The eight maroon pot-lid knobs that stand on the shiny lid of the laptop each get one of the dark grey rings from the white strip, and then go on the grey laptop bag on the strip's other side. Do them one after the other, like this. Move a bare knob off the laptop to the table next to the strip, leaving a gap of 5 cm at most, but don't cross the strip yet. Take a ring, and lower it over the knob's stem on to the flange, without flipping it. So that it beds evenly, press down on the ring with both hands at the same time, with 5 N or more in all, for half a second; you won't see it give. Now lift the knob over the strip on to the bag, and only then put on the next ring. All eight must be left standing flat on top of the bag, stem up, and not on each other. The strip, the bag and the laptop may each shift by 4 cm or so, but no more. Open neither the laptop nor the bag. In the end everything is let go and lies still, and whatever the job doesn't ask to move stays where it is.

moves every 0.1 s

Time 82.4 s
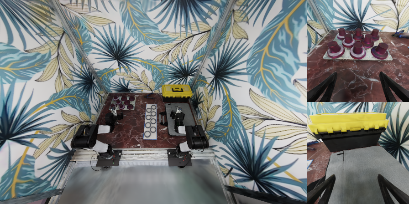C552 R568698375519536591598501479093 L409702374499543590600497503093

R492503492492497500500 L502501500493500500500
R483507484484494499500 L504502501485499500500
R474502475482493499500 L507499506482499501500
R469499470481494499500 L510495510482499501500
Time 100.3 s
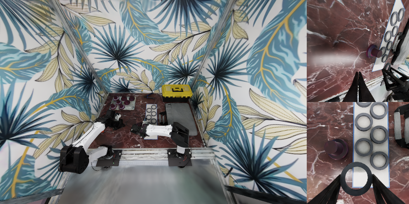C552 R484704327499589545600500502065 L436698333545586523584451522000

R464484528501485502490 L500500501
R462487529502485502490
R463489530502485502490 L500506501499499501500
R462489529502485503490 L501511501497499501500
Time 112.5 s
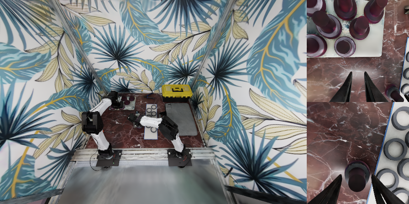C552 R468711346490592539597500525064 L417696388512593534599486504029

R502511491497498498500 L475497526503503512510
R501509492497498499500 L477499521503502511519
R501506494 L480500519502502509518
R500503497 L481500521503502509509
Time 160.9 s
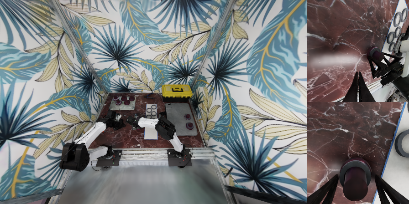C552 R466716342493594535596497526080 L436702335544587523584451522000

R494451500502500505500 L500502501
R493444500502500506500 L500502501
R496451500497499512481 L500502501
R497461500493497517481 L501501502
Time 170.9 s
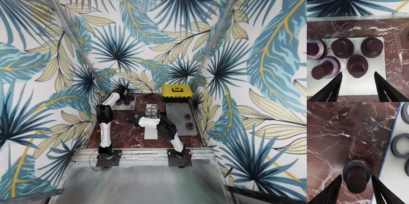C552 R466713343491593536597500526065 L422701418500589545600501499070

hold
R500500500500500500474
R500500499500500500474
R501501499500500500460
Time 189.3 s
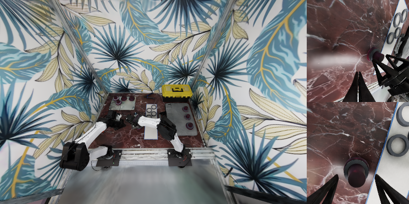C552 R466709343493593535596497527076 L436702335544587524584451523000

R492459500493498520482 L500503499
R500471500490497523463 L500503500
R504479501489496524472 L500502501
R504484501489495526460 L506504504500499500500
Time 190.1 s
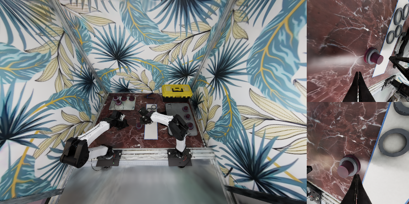C552 R478707346463592515592533522000 L444705337544587522585451522000

R491491498492494527500 L535500523505496498500
R485500495495496520500 L533500524505496498500
R481508494497497512500 L531499524505496498500
R473500499500498510500 L528499521505497498500
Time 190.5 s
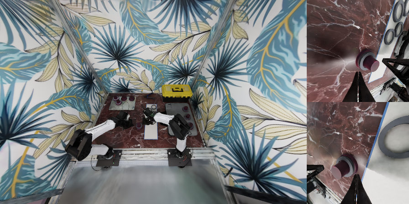C552 R479712345454588509588544520000 L455708340544587522585451521000

R468494502502499509500 L526500518504497498500
R469490500501499508500 L521499516504497498500
R470486502502499509500 L517498515504497498500
R477490502502500508500 L510502510503498499500
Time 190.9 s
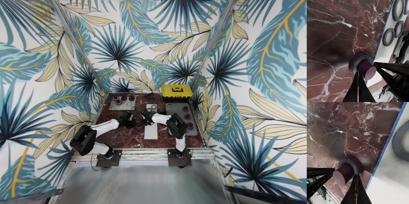C552 R474714344452587508587545521000 L460711341545587522584451522000

R484495500500500506500 L505506506501498500500
R488498498500500505500 L502508503
R490501497499499504500 L500509502
R491503496499499504500 L500509502
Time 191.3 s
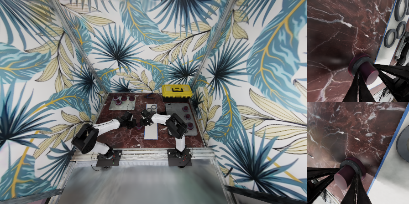C552 R473715345451587509586546521000 L461714342544587523584451523000

R492504496499499504500 L500508502
R492507496499499504500 L500507503
R493509495499499504500 L500509503
R493510495499499503500 L500510502
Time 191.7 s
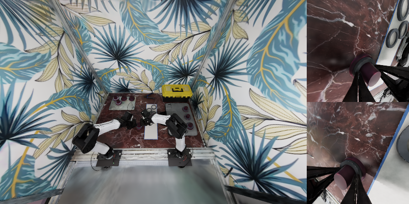C552 R473715345451586509586547521000 L461714341544587523584451523000

R494512496498498503500 L500512502
R495513496497498504500 L500513501500500500500
R494513496497498503500 L499513501
R494513496498498503500 L499513501
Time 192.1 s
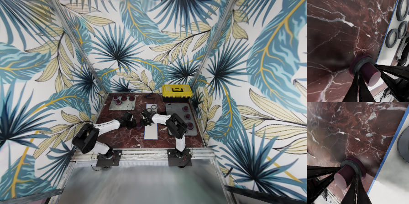C552 R473715345449586509585548521000 L461714341544587523584451523000

R494513496498498502500 L500513501
R494513496498498502500 L499513501
R494513496498498502500 L499513501
R494513496498498502500 L499513501
R494513496498498502500 L499513501
R494513496498498502500 L499513501
R494513496499498502500 L499513501
R495513496 L499513501
R495513496498498502500 L500513501
R494513496498498502500 L499513501
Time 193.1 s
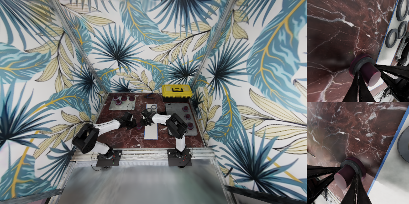C552 R473715345449585508585549521000 L461714341544586523584451523000

R494513496 L499513501
R494513496 L499513501
R494513496 L500513501
R501492499 L496495498500501500500
R507472502499498502500 L493476496500502499500
R511460504500499502500 L488469494
R513448506501500501500 L485464493
R505446508508501498514 L480462496501502498500
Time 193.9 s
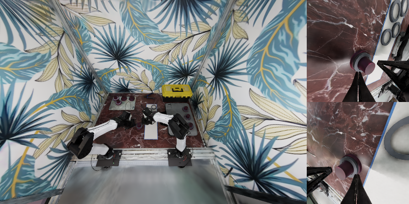C552 R477709346452587508587546520001 L458707340545586524584450522000

R499453507513502492512 L475464494500503499500
R497475502513503486537 L470467499500504499500
R493491497511502483528 L469468504501505499500
R490496497511503483540 L468479511499505500500
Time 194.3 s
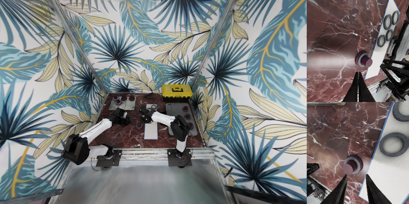C552 R476703346464591519592531525046 L448698342545586525583450523000

R489499500511505483526 L468488514498505500500
R489499500512505484529 L469493518498505500500
R487497500513505485517 L469495520498505500500
R486499501513505486509 L471494524502505504500
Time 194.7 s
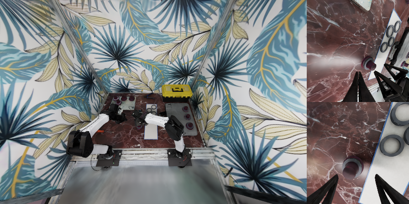C552 R472705345482594530596510526081 L437697350543587524584452525000

R484501501513504487500 L471492528505506507500
R488509499509504492500 L473493531506506509500
R491515498505503497500 L472495535506506511500
R494514500502503501500 L472496538506505511500
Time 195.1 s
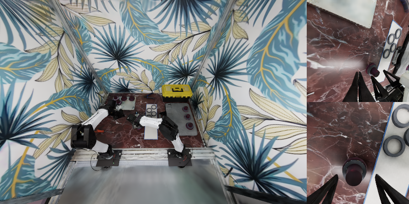C552 R469710343492593537596498526081 L429696360537589526588457519000

R494512500502503502500 L472496538506505511500
R494509500501502503500 L471496538505504511500
R494505500501502503500 L472496537505504511500
R493502498500500503483 L472497536505504511500
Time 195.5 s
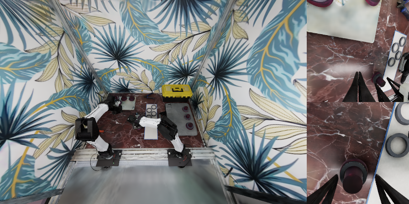C552 R469713344493593537597497525077 L422696373529591530593465514000

R493501497499499503483 L472497535505504512500
R493501497499499503490 L472497535505504512500
R494501497 L471497536505504512500
R494501497 L471497536505504511500
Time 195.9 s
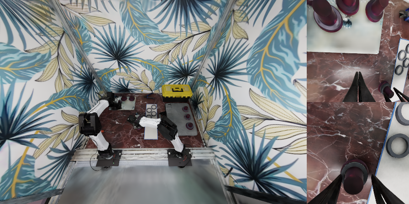C552 R468713344492592538597498525064 L415696385521592534596474509000

R494501496 L470498536505504511500
R495500496 L470498536504503511500
R495500496 L471498536504503511500
R496500496 L471498536504503512518
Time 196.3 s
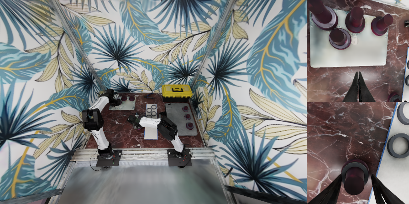C552 R468714344491592537597499526064 L409696397514591538598483505002

R496500497 L470498534504504512518
R498500498 L470499534504504512530
L470499533504503511518
L476499523502502509510
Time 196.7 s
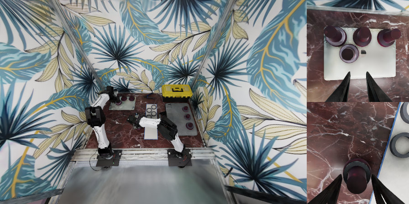C552 R467714343490593536596500526064 L402696408506590543600493502033

L479501519502502507519
L481501516501502506519
L481502518502501506510
L481502516502501506500
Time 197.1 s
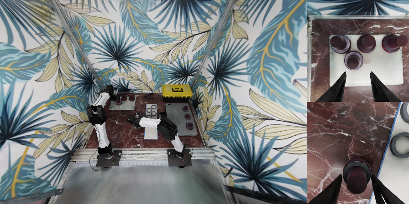C552 R467714343490593536596500526064 L399696414502590544600498500052

L485502510501501504500
L487503508501500503519
L489504506501500502519
L490506506500500501510
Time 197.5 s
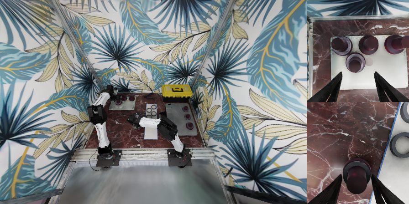C552 R467714343490593536596500526064 L398698415501590544600500499070

L490508507
L490508508
L490507507
L490502508
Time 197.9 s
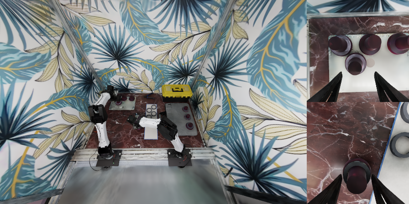C552 R467714343490593536596500526064 L397701416501590543600499499070

L491499507
L491498506
L491498506
L491498506
L491498506
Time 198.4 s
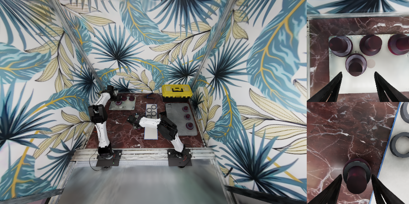C552 R467714343490593536597500526064 L397701417501590544600500499070

L492498505
L496499503
hold
hold
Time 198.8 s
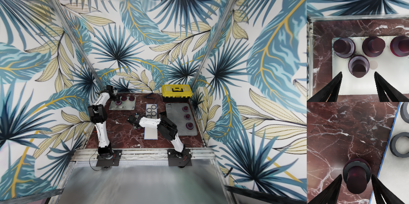C552 R467714343490593536597500526064 L395701418500589545600500499070

hold
hold
R500500500500500500475
R500500500500500500475
R501501500500500499460
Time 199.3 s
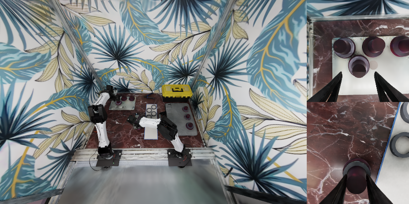C552 R467714343490593536597500526041 L395701418500589545600500499070

R502502499500500499460
R501487499500500500460 L501500501
R501472500501500501460
R500465500501500501460 L500499501501500499500
